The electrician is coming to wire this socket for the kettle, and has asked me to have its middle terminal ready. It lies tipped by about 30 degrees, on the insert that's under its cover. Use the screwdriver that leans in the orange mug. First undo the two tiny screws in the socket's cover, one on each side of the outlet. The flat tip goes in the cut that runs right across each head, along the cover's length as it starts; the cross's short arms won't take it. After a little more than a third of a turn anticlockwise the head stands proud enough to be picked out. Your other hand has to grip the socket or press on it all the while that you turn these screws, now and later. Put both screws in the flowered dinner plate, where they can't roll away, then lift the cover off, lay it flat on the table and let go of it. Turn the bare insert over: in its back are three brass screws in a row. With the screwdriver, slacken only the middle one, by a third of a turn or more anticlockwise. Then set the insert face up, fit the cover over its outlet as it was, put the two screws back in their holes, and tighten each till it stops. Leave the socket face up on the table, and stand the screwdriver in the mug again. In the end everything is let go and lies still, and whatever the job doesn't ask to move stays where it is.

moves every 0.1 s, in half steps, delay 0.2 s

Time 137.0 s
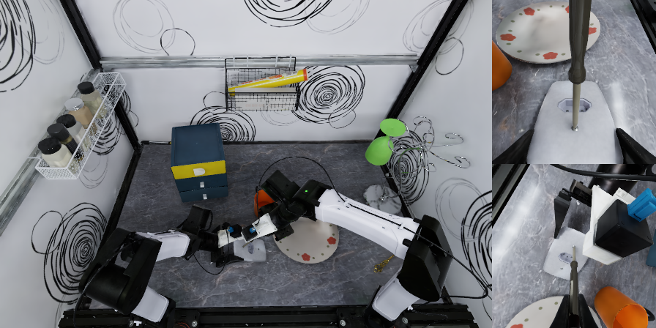C551 R509684331455589499445473579009 L495711330582556507509499400081

R497496497525452500491
R497496497503492499491
R497496497494508498491
R497496497494508498491
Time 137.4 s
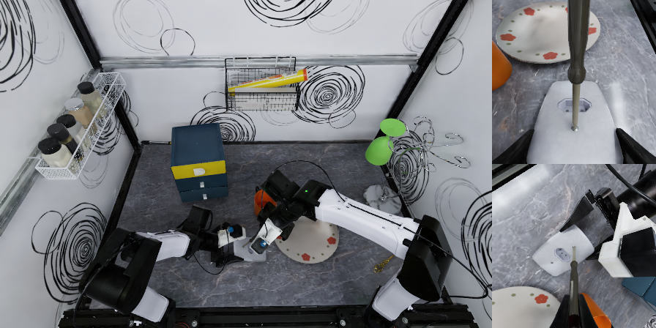C551 R509684331455589500426463556009 L495711330582556507509499400081

R497496497496506499491
R497496497
R497496497
R497496497
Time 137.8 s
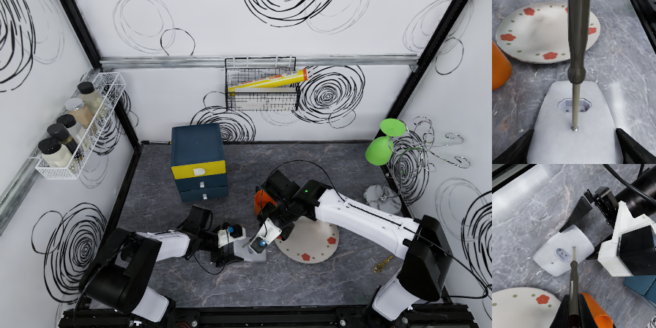C551 R509684331455589500427463558009 L495711330582556507509499400081

R497496497
R499498497
hold
hold
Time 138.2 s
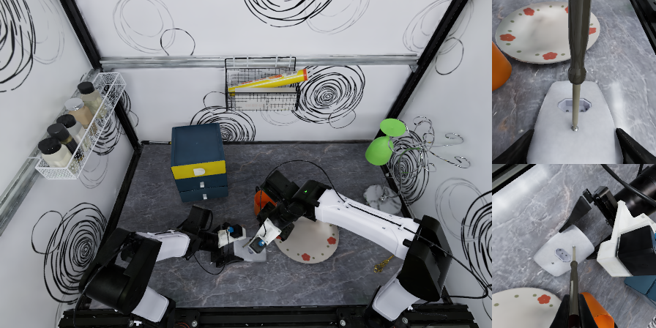C551 R509684330456590500428464560009 L495711330582556507508499400081

hold
R501492498
R504486499
R507482498
R509478499
R512476502495508503491
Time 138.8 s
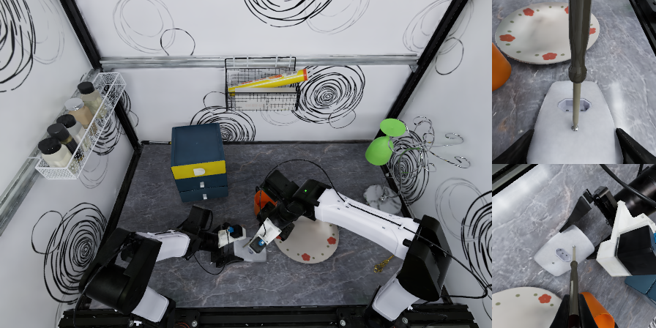C551 R509684330456590500428465560009 L496711330583556506508499400081

R514474503491518503491
R518478502473552504491 L497502501
R521482505461584504491
R525484508450606504491
